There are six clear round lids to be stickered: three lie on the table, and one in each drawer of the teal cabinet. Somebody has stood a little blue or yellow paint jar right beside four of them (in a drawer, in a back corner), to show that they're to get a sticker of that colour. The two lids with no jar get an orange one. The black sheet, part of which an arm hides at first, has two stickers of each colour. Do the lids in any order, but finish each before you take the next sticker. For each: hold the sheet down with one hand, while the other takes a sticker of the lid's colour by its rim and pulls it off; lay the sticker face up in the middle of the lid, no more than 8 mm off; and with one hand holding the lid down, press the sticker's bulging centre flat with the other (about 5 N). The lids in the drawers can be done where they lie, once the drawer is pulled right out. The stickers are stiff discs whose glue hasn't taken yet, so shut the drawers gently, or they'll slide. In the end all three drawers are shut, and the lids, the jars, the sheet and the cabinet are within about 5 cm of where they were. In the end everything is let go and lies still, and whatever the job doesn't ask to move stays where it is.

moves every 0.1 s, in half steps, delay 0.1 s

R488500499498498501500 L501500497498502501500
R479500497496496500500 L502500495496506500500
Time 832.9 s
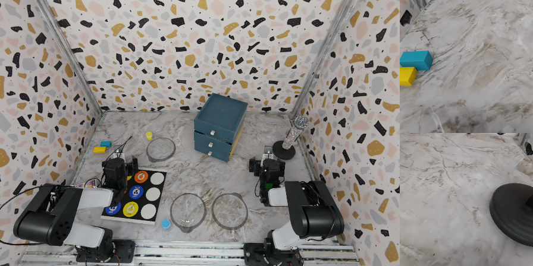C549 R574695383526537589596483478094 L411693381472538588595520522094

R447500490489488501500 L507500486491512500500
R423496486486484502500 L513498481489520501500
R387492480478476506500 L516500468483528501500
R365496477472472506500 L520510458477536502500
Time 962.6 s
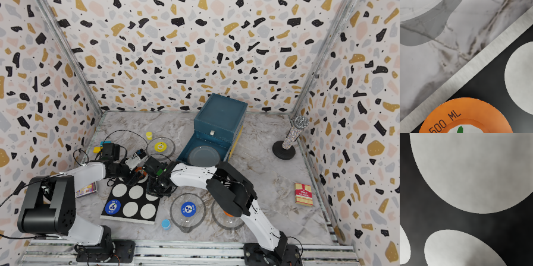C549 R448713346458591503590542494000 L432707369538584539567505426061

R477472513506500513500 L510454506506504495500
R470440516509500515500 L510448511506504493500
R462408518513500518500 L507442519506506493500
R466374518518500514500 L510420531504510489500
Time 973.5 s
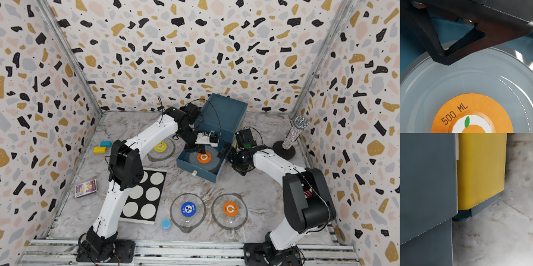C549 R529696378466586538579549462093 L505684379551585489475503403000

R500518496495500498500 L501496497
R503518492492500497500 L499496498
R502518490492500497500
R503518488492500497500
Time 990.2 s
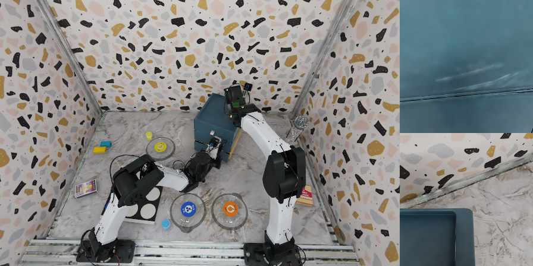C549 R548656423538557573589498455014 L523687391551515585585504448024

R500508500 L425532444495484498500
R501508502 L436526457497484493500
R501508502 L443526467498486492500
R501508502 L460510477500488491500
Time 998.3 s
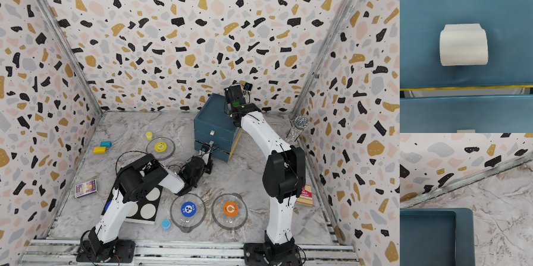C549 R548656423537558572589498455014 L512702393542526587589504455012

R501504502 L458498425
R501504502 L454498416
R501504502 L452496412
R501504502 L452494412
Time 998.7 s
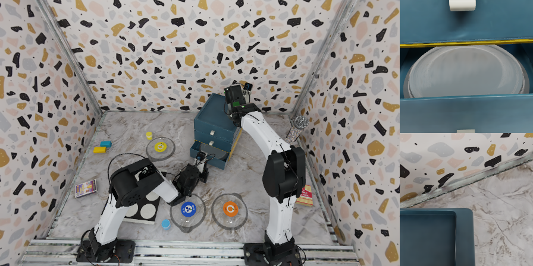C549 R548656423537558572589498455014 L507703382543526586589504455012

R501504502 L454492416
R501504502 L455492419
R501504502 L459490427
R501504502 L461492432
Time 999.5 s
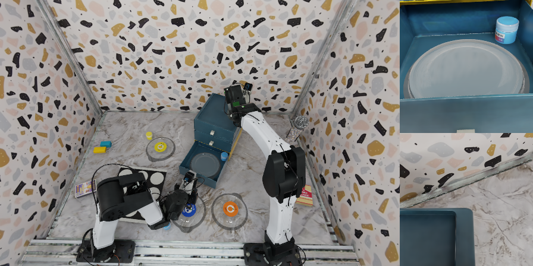C549 R548656423537558572589498455014 L495703358543527586589505454012

R501504502 L479490474
R501504502 L483490482
R502504504 L483492482
R502504504 L485490483503496496490
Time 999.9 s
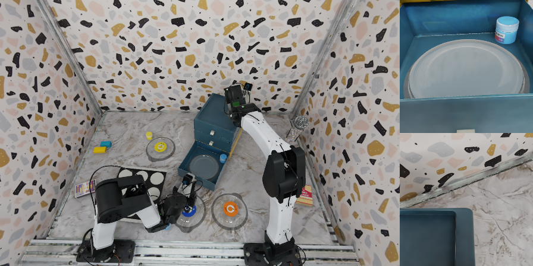C549 R548656423537558572589498455014 L495703356543527586589505454012

R502504504 L486488484502496495490
R502504504 L486488484502496495490
R502504504 L486488484502496495490
R502504504 L486488484502496495490
R502504504 L486488484502496495490
R502504504 L486488484502496495490
R502504504 L486488484502496495490
R502504504 L486488484502496495490
R503496501 L493500494500498500490
R501488497503500501490 L500510504497500504490
R501484497 L499512503498500505529
R502478495 L496512502498500505529
R502478495505500502531 L499502498499500498522
R502480495505500502531 L506470499503498483500
R501434497517500503524 L505466496503500483500
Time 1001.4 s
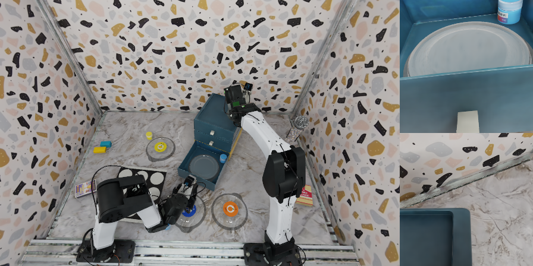C549 R549656423539558572589497454031 L494707356541533585588512454040

R495388503529498506500 L501466493501500484500
R481360487525494506500 L491464482496500486500
R468336473523490507500 L483462473492502488500
R443330449521484508500 L468456464487504491500
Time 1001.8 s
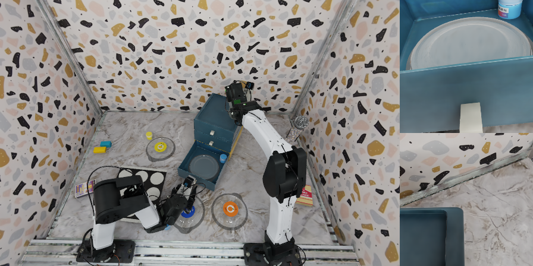C549 R549652421538560571589498455043 L492707354540536584587514453040

R427348424515480508500 L457452465483504488500
R406396394506476508500 L441450468478506491500
R391418377505474511500 L427458472472506493500
R383446369505474515500 L415466478469506499500
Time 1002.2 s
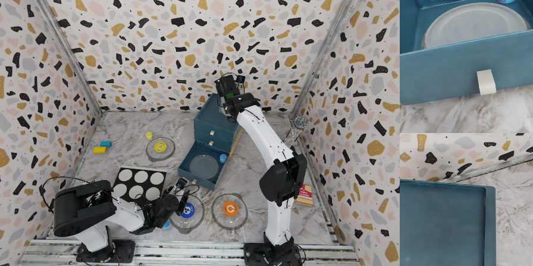C549 R531641408526565572595497468043 L482701348542545578583514447040

R381470373503474516500 L412476477466506503500
R381496383501476517500 L410488474464508508500
R377508394502476519500 L406496469464512513500
R375514398501476522460 L404498465462514513540
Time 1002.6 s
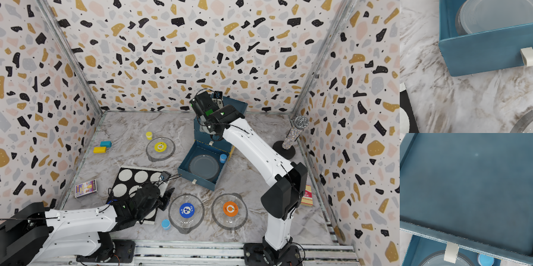C549 R510650387514573567599495485043 L465696347539559571583511445040

R370512402503474525460 L410488465464516513540
R369514405502474528478 L418478466467518509527
R366522408502474528500 L422474466470520507507
R360530413500474529500 L421476464472522506500
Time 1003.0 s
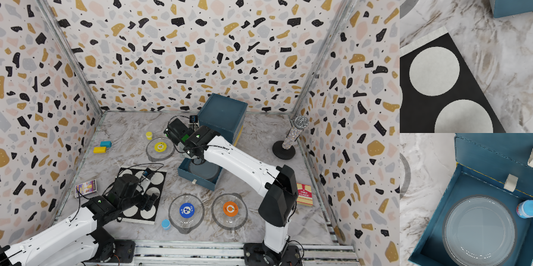C549 R492661369504580560600495500000 L448697344533574559581510443084

R354542416498474528500 L426474464477524507500
R350556416494474525500 L427470466480526505500
R349560414492474526500 L427470468484526503500
R352556415493472528500 L427474472486526504500
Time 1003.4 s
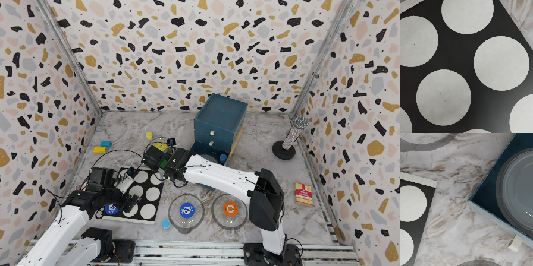C549 R473676352494586551599498516000 L430695338528586544579505439085

R354550416493472528500 L429480476489528505500
R367542428494474529500 L439490482494528507500
R374536440494476529500 L445498491499526507500
R388518460497480530500 L455506499505522506500
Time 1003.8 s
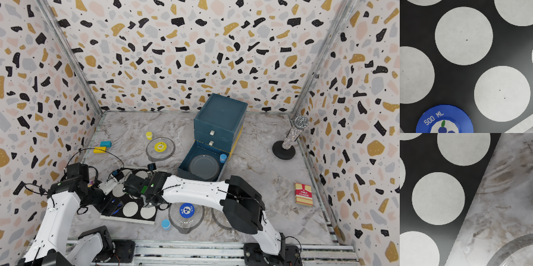C549 R457695335488591539595499530000 L416696332527592528575498434085

R399504472499484531500 L460508510508516507500
R414484485504486531500 L469502519512510507500
R424470494506488531500 L475500523514506507500
R435456502507492530500 L479496525515502508500
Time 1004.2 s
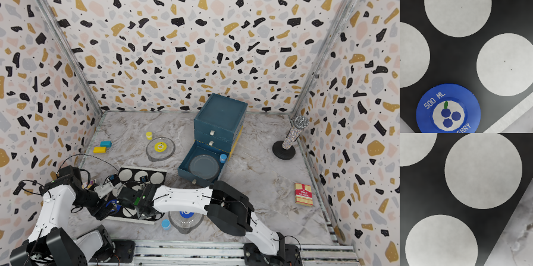C549 R450705328485594532593502536000 L412700329529594520568495427085

R443448509509494529500 L481494526514498507500
R446446512511494528500 L485492525514496507500
R449446513513496527500 L485492525513494505500
R451446514512496525500 L486492526513492505500
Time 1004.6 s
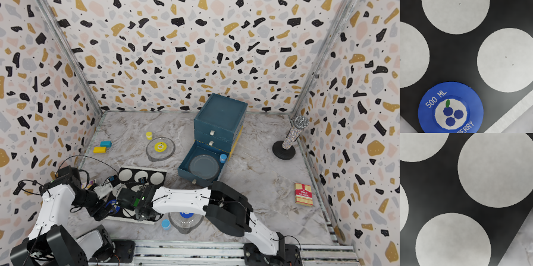C549 R448706327483594530593505537000 L411700329529594520566496425085

R453446513514496524500 L486492526513490505500
R457448511512496521500 L489492523511492504500
R465452510511496519500 L492492517508492503500
R476460511509498514500 L496494511505494502500
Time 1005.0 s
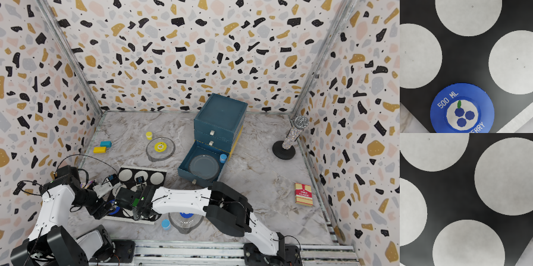C549 R444704328478592532592509538000 L410700331526593524567500425085

R489470510507500510500 L496496506
R496478506504500505500
R500484504
R503496501
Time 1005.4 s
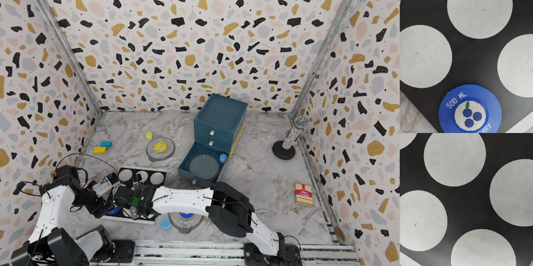C549 R442699329472590535591513539000 L409699332525593526568502427085

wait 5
R504512498 L502510499
R504520498 L501518497
R507534497496500497500 L502534495
R508548494 L504546489
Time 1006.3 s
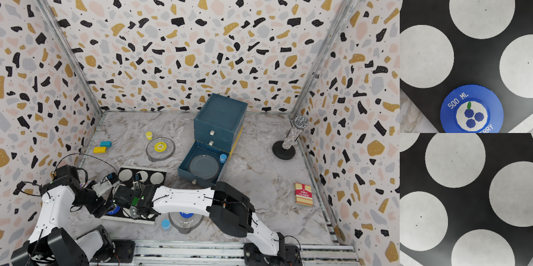C549 R442699329472589535591513540000 L409700332525593527569503427085

R512560492495500494500 L504552489
R512564492495500494500 L502548495
R507562492496500495500 L500542500
R507566492495500494500 L500538500
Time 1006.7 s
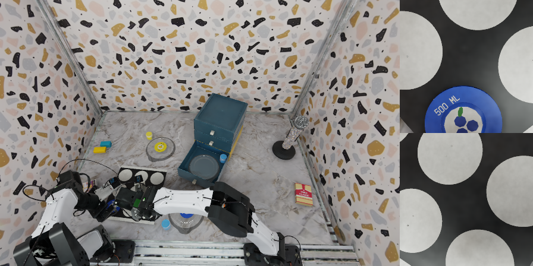C549 R443703329473590535591512540000 L409707330525593525570500428085

R506564495495500494500 L501530502
R506564493495500494500 L500526500
R508568494495500494500 L503522501
R512570492496500491500 L504520498
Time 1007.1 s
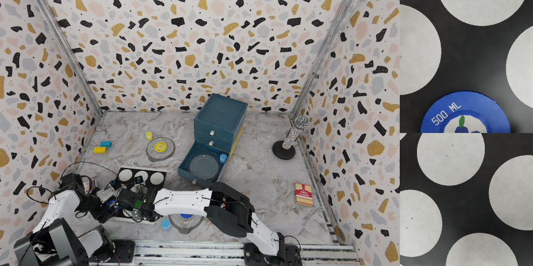C549 R442704329471589535591513540000 L409711331525593526570502428085

R514568491495500489500 L505518496
R515566491494500487500 L505516496
R519566489493500486500 L505514496
R524570486491500485500 L506512495
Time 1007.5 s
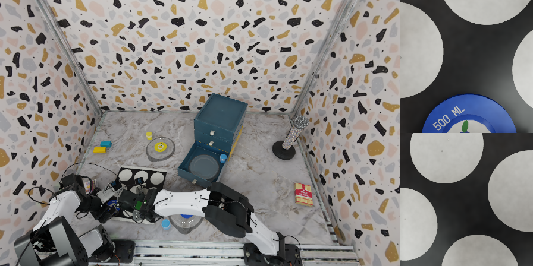C549 R442707329472589535591513540000 L408712331524593527570502428085

R523566487491500486500 L506510493
R523562487491500486500 L507510492
R521560488492500488500 L507510492
R518558487492500488500 L506508493
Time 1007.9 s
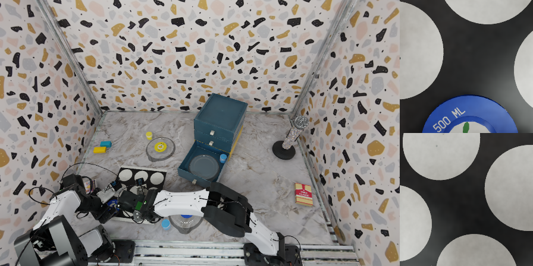C549 R443708329473590535591512540000 L408713331524593527569502428085

R518558487492500488500 L504504498
R516554488492500488500
R515548491493500490500
R510530493495500494500 L504502498
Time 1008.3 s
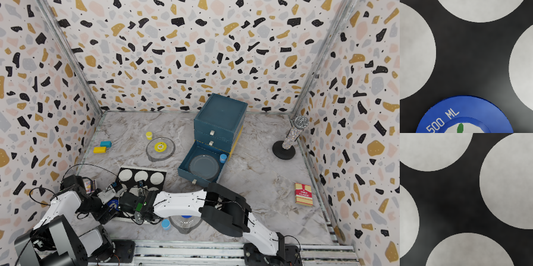C549 R444712328476591533591509540000 L409713331525593526569502427085

R508520494
R508520494
R506520495
R506520495
R506520495 L501502497499500498470
R506520495 L501502497499500498470
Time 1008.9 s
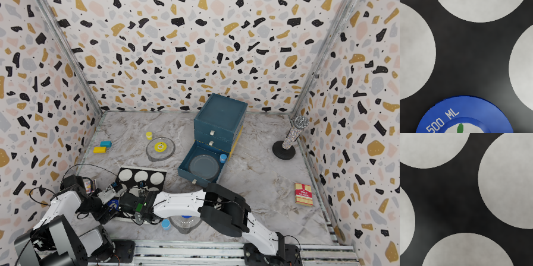C549 R444712328476591533591509540000 L409713331525593526569502427079

R506520495 L499502498499500498484
R506520495 L499502498498500501495
R506520495 L499502498498500501495
R506520495 L499502498498500501495
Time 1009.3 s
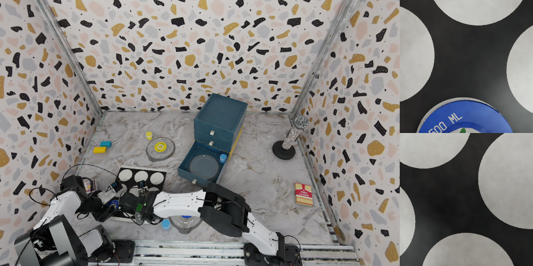C549 R444712328476591533591509540000 L409713331526593527568502427062

R506520495 L498502496498498501505
R506520495 L496502497
R506520495 L493494508504498503500
R506520495 L487486519510498506500
R506520495 L485476525512498507500
R506520495 L482466528515498508500
R506520495 L483458526512498507500
R506520495 L484452523510498506500
R506520495 L488452517506498504500
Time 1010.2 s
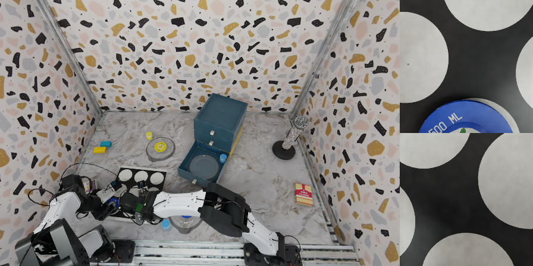C549 R444712328476591533591509540000 L408711333524592531568507427062

R507520497 L494456510
R495496503502500504500 L495460504
R485472509505502511500 L495462504
R483444510505504515500 L500460509
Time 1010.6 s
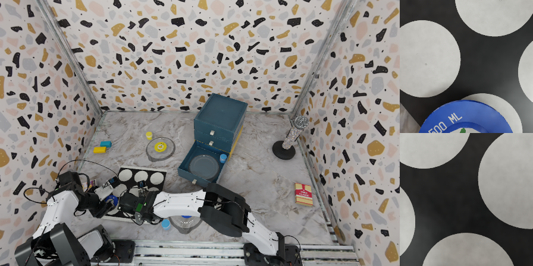C549 R444712328476591533591509540000 L408706333523592532568508427062

R482414513508506521500 L503456512
R500386518507512523500 L520438519504502500500
R518360520505518524500 L533424524505502497500
R559340527505530524500 L570410540505506496500
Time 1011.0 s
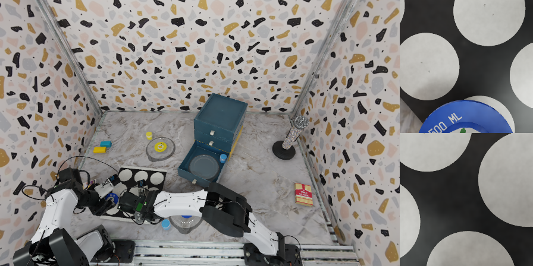C549 R445709328474591534592512538000 L410701335524592532566509425062

R594338535503538521500 L598406549503506492500
R635364547501548515540 L630416560498508492500
R656390555501554511540 L638430568497502493500
R668418556500554509540 L641444579496498495500
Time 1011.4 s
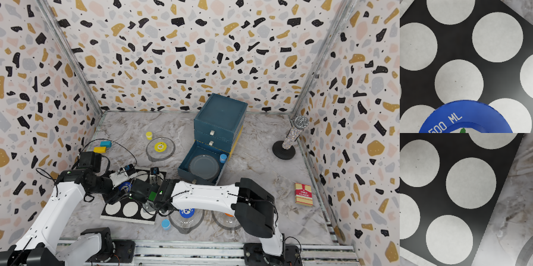C549 R458690332472589537595521522027 L430689341534590528552507415062

R667430554500554509540 L641452593499494498500
R664442558502552508540 L643456603503494501500
R658448558502552510528 L647454610509496500500
R656464564502548510512 L649466611509500500500
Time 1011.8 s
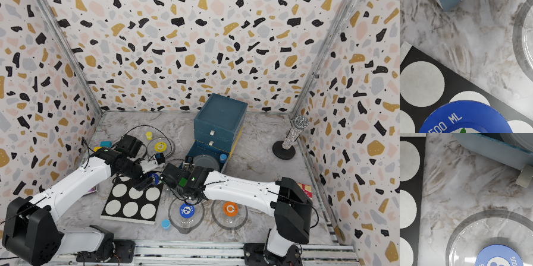C549 R485683340481590540597522495086 L456686350537592517542500409062

R654476565502546508500 L650476608509502500500
R644492567502540510500 L646488604510504502500
R632504569503534512500 L643494598510506502500
R606518565504526514500 L625506587508506503500
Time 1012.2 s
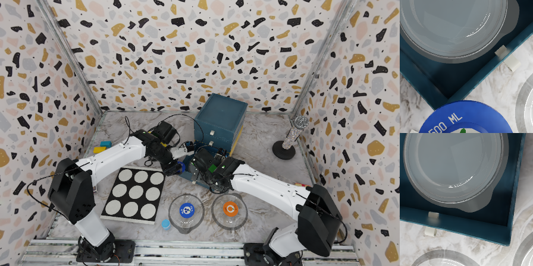C549 R515685352493591541591523464093 L484686366537592513534499406062

R582522566507520514500 L606518576506506504500
R551520556509512515500 L575528556505504506500
R535518550511508515500 L555532543503504507500
R517510541512502512500 L534520530505502506500
